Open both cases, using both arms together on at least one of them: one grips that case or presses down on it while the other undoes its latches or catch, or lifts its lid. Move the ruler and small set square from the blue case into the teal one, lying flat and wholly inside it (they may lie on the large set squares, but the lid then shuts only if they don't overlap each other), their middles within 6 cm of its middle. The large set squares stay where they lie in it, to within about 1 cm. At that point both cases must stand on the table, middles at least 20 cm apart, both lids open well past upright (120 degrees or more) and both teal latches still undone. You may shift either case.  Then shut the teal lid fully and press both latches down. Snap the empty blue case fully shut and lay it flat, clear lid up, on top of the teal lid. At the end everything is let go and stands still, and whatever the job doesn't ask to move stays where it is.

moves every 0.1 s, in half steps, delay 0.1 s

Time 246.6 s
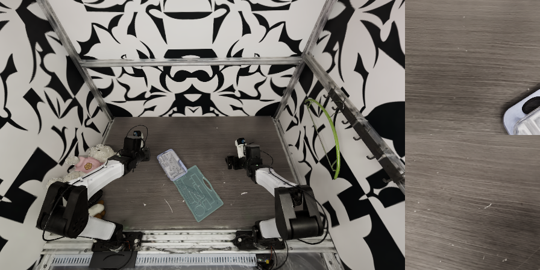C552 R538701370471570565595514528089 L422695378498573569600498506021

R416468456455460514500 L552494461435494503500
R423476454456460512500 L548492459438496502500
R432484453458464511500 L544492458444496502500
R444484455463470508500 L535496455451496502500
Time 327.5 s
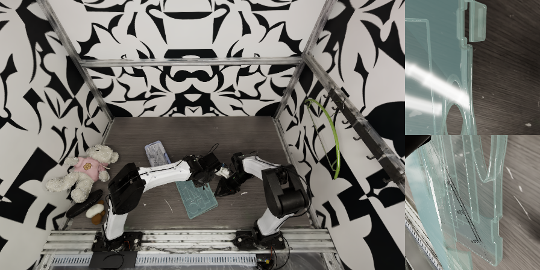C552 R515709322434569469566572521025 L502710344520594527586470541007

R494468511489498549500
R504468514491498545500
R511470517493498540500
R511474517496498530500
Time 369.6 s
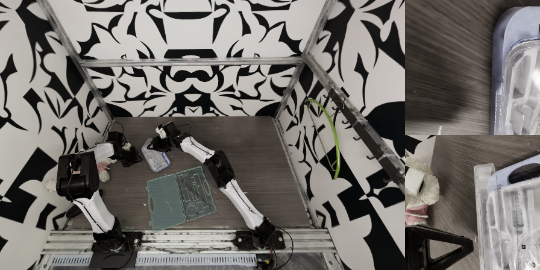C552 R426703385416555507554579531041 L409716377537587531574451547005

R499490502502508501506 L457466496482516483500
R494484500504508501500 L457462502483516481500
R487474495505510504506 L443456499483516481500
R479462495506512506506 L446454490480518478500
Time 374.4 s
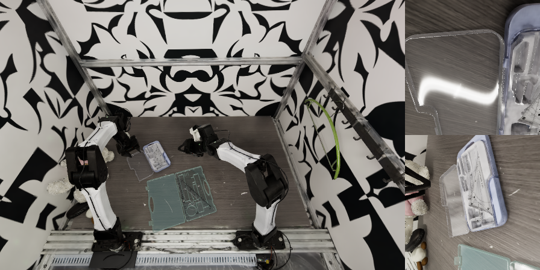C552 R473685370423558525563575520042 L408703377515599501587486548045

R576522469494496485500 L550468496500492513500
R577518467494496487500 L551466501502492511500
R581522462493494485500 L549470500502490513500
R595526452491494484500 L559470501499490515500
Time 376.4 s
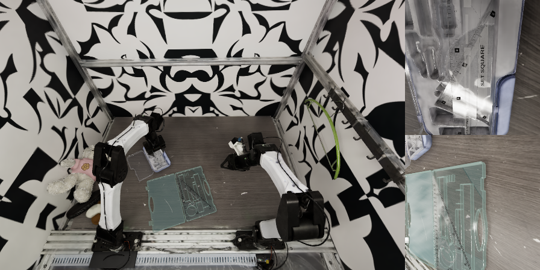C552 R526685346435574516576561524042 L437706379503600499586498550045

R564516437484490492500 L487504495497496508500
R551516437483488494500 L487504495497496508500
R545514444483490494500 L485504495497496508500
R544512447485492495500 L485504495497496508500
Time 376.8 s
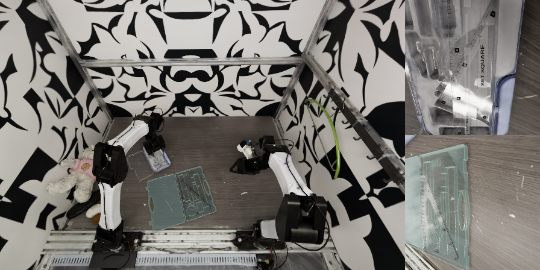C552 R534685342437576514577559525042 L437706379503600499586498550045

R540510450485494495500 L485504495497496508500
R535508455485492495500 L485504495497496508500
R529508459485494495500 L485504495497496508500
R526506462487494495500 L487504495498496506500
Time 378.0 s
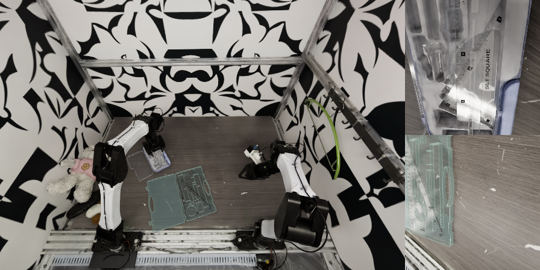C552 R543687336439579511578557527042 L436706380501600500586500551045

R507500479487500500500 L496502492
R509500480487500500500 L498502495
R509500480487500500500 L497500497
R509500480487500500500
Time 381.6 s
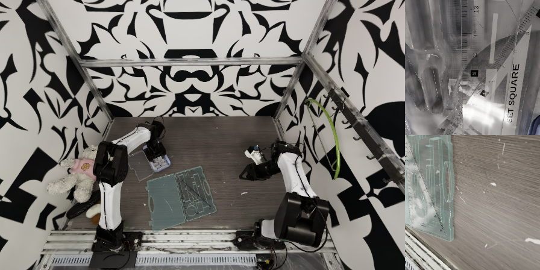C552 R544686335440579509578556527042 L435718377499600497586502550046

R503504491491502501500 L506518502498506499495
R503504491491502501500 L506518502498506499494
R503504491491502501500 L508518503
R503504491491502501500 L508518503
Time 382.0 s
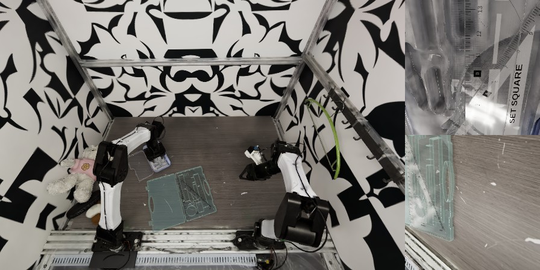C552 R544686335440579509578556527042 L434718377499600497586503550040

R503504491491502501500 L508516503
R503504491491500501500 L508516503
R501502492494500500500 L508516503
R499500496 L508516503501504498495
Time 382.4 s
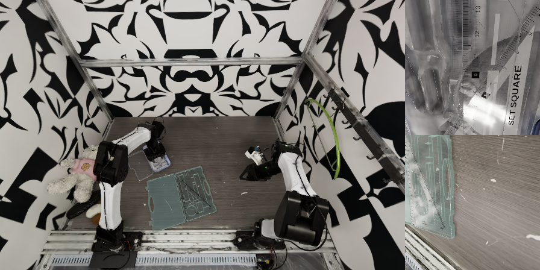C552 R544687334439579507578558524042 L434718377499600497587502550039

L508514503499504497495
L506514500
L504512499
L504512499
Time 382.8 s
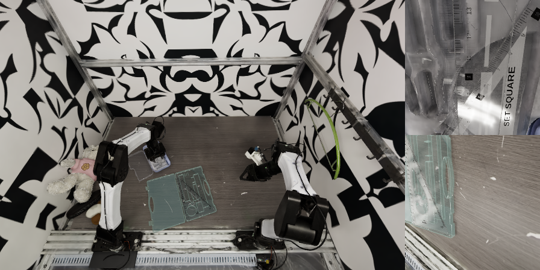C552 R544687334439579506578558524042 L435719377500600498587501549035

L504512499
L504512501500502500495
L504510501500502500495
L504508501500502500495
L502506501
L502506501499502502492
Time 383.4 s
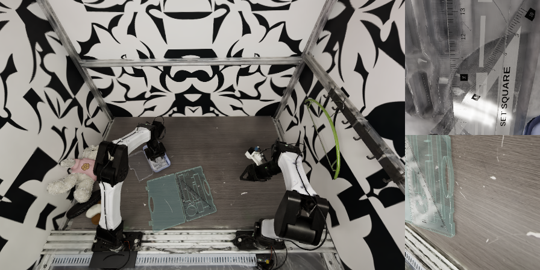C552 R544687333440579506578558523042 L435719377501600498587500549030

L502506501499500502492
L500506500499500502492
L500506500499500502492
L500506500499500502495
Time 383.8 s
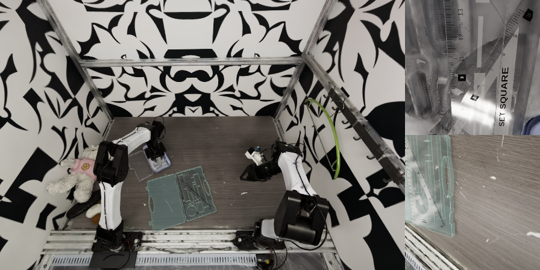C552 R544687333440579506578558523042 L435719377501600498587500549025

L500506500499500502495
L500506500499500502506
L500506500
L498506499
L497506501
L498506499
L498504499
L498506499
L497506501
L498506499
L503458499
L510412495502500501500
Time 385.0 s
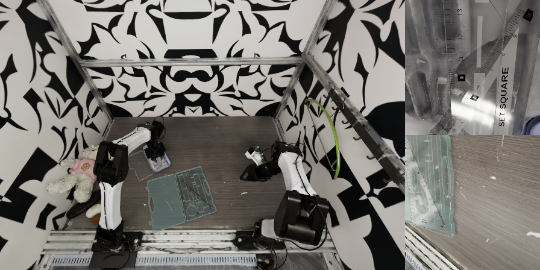C552 R544687333440579506578558523042 L435719377501600498587500549025

L532404479504502499500
L557408465508504496500
L571420446508504494500
L573440441506504496500
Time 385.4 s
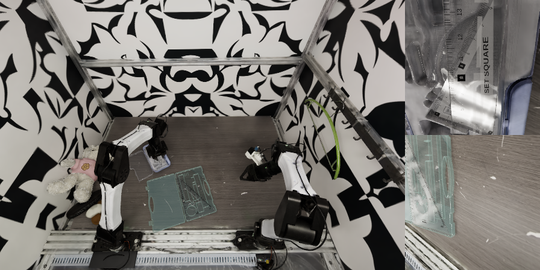C552 R544687333440579506578558524042 L440713375500600497589502546025

L569462441503502499500
L563480447
L565480446503500499500
L568472449507500498500
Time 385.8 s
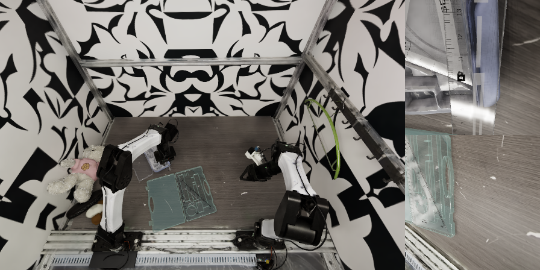C552 R544687333440579506578558524042 L452713364497600494591505541025

L569464458510498495500
L573460460513498494500
L574456458513498494500
L571454459511498491500
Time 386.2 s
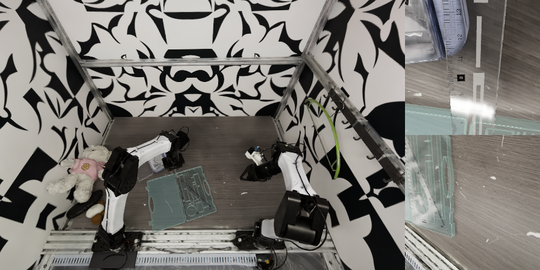C552 R544687333440579506578558524042 L462715357496600493592507538025

L574454458511498491500
L574456458511498491500
L571456459510498491500
L576456458510498491500
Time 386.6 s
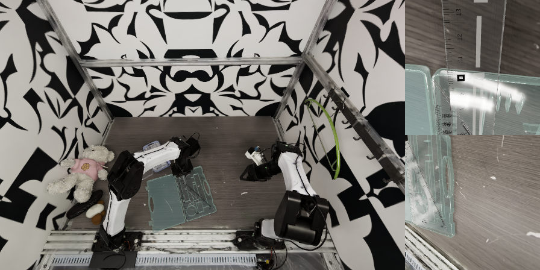C552 R544687333440579506578558524042 L473715348495600494593507535025

L579458460510498491500
L579460462509498492500
L576470456506498494500
L568482456
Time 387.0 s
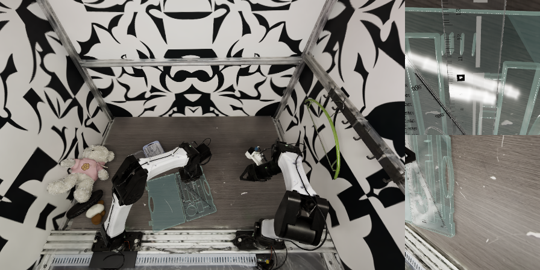C552 R544687333440579506578558524042 L486712340498600498595502532025

L559486457501498498500
L541482472
L525492483
L513500492503494497500
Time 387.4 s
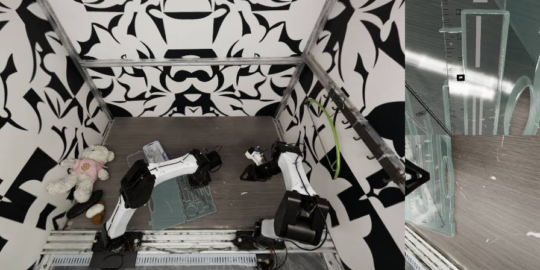C552 R544687333440579506578558524042 L493714335497600498595503530025

L510508495503494497500
L511514493
L511514493
L510504495
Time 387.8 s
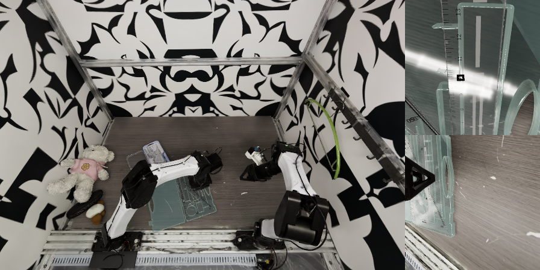C552 R544687333440579506578558524042 L494717334497600498595503532025

L510500497
L509498499
L507502498
L507504498
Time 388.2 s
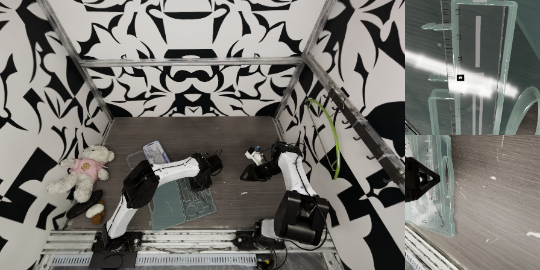C552 R544687333440579506578558524042 L494720334498600498595503532025

L505502498
L503500497
L504500495
L504500495
L504500495
L504500495
L504500495
L504500495
L504500495
L504500495
L503500499501500498514
L504498501500500500512
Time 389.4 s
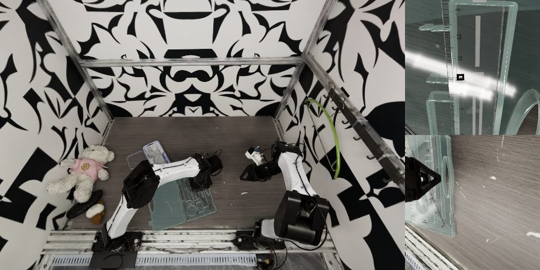C552 R544687333440579506578558524042 L494720334497600498595503532027

L508492503501500498507
L517486506503500492500
L514438509505500491500
L513390513505498491500
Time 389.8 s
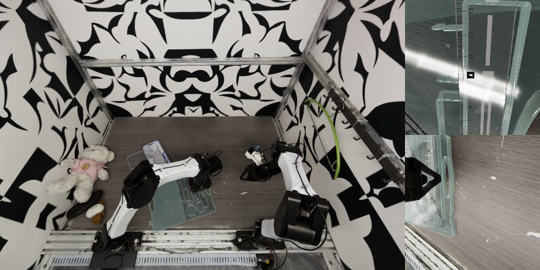C552 R544687333440579506578558524042 L493720334496600498595505532036

L488380528506500489518
L459388534503500491518
L426408536500502494511
L420432547500506494500
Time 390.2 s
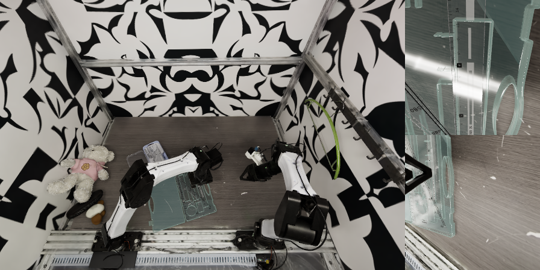C552 R544687333440579506578558524042 L493710338499600500595501532053

L426456549501510490500
L448470533501512490500
L453466537503514486500
L458454547506514483500
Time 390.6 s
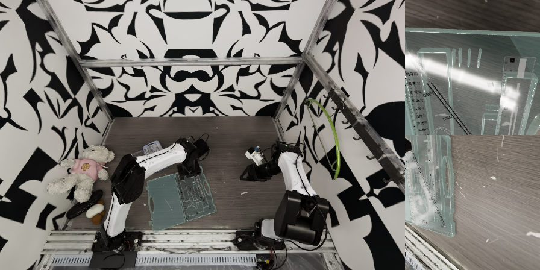C552 R544687333440579506578558524042 L480709346497600497595503532054

L456446555507514479500
L448442560509512480500
L446444560509512480500
L450446553508514482500
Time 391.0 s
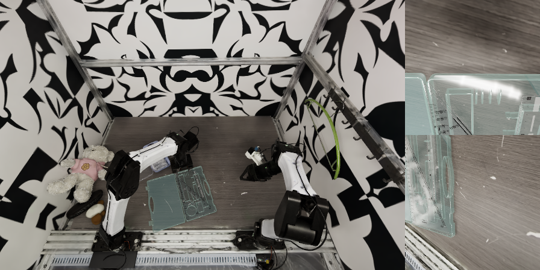C552 R544687333440579506578558524042 L471709355501600497596500529054

L449446555508514482500
L449444556509514480500
L451442557511514481500
L451440562513514481500
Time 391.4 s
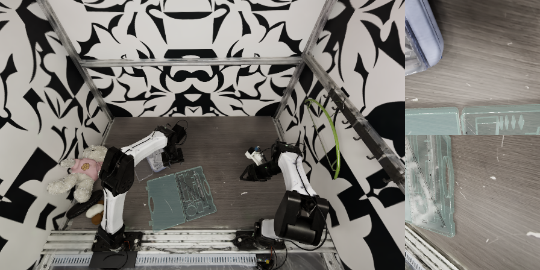C552 R544687333440579506578558524042 L460708363505600496597496526054

L451442562510514482500
L455448558510514484500
L451458557507514486500
L448468554505514487500
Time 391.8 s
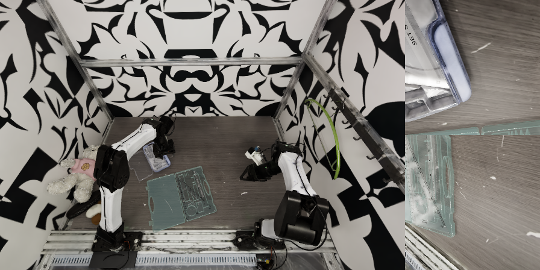C552 R544687333440579506578558524042 L450703374510599501597490523054

L449470550503514486500
L451468551503514486500
L457468546505514487500
L464470538505512487500
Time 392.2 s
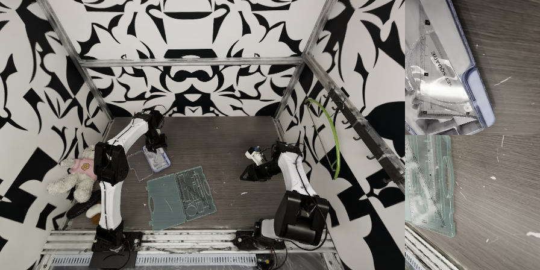C552 R544687333440579506578558524042 L439703385514599501597486519054

L471472528504512489500
L486472516503510491500
L496480511503508491500
L502488505503506491500
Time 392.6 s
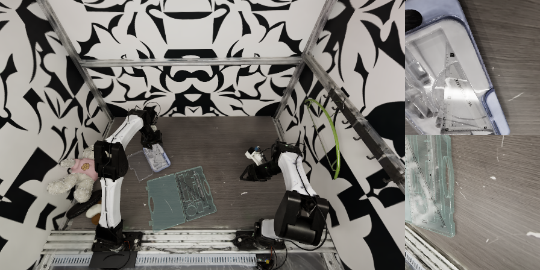C552 R544687333440579506578558524042 L434704388516599500597484516054

L504492506505504491500
L501494509505502491500
L499498508504502493500
L501498511505502491500
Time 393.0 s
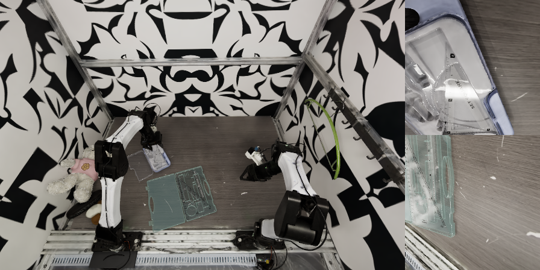C552 R544687333440579506578558524042 L434705388517599498598484515054

L501500511504502493500
L501500509504500493500
L504494508504500493500
L504488508506500494500
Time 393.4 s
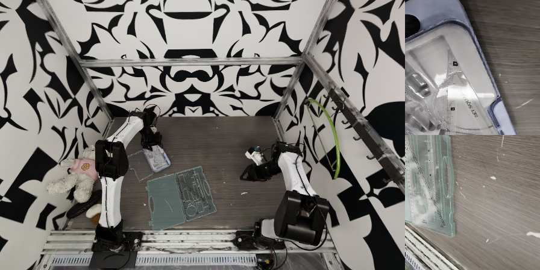C552 R544687333440579506578558524042 L434708389517599498598484514054

L504482508507500492500
L504482506505500491500
L504478506504500493500
L504476508506500494500
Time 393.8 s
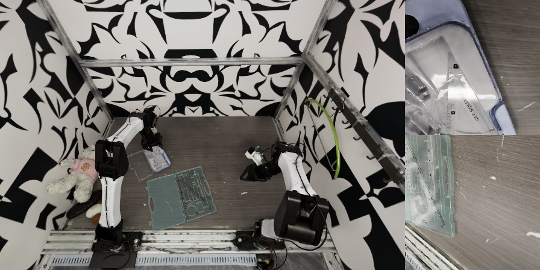C552 R544687333440579506578558524042 L434709389517599498598484514054

L504476508506500494500
L506476508506500494500
L504476508506500494500
L504476508506500494500
L504476508506500494500
L504476508506500494500
L504476508506500494500
L504478508506500494500
L504478508506502494500
L504478506506502496500
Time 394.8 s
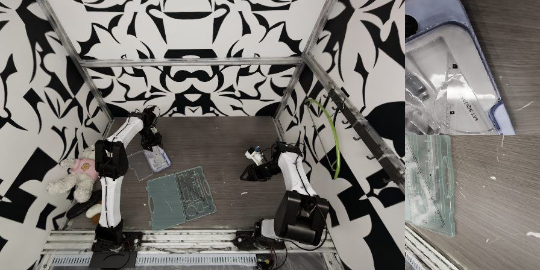C552 R544687333440579506578558524042 L434709389518598498597482515054

L504480506505502498500
L504480506505500498500
L504480506505500498500
L504480506505500498500
L502480505505500498500
L502480505505500498500
L502480507507500498500
L502480507507500498500
L502480505
L502480505
L502480505
L503492503
L506502502
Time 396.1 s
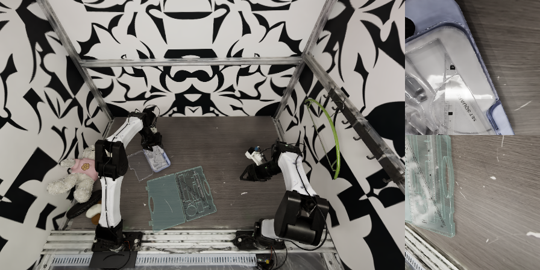C552 R544687333440579506578558524042 L434709389519598499597481514054

L506510500504502499500
L504504499
L506500502505502498500
L508502501
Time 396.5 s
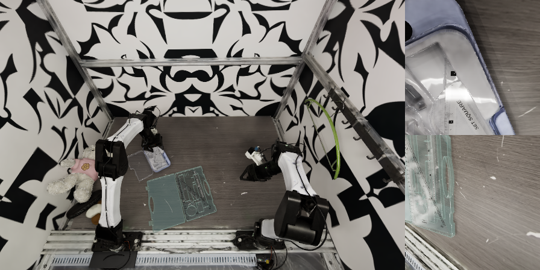C552 R544687333440579506578558524042 L434711389520598499597481514054

L510506497
L509506499
L509506499504504499500
L509502499
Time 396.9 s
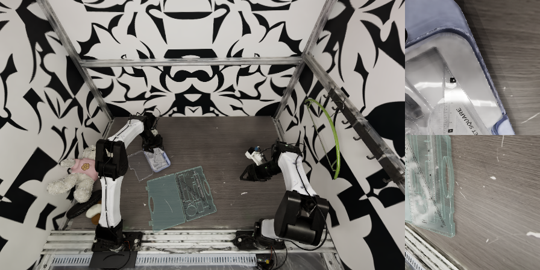C552 R544687333440579506578558524042 L434714389520598499597480514054

L507498498
L506494500
L504492499
L505492498
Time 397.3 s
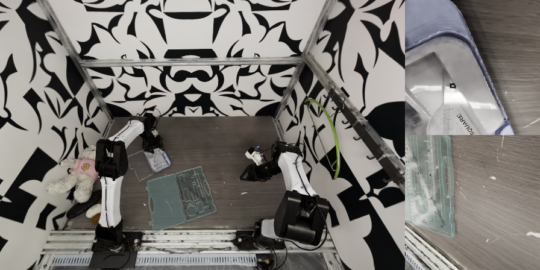C552 R544687333440579506578558524042 L434715389520598500597480513054

L506492496
L506492496
L506492496
L505492498
L505492498
L506492496
L506492496
L506492496
L505490498
L505490498
L505490498
L505490498
L505490498
L505490498
L505490498
L505490498
L505490498
L504490499
L502492501
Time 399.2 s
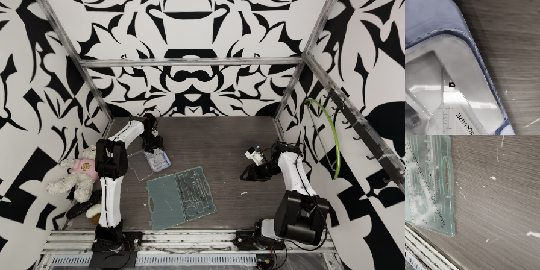C552 R544687333440579506578558524042 L434715389520598500597480513054

L502494501
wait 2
L502504501
L502510501
L502516501501500503500
L501518503
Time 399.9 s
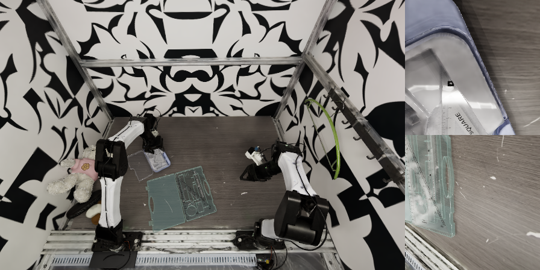C552 R544687333440579506578558524042 L434716388520598499597480513054

L499524502499500508500
L496532499497500514500
L494542494492498518500
L490554486487498521500
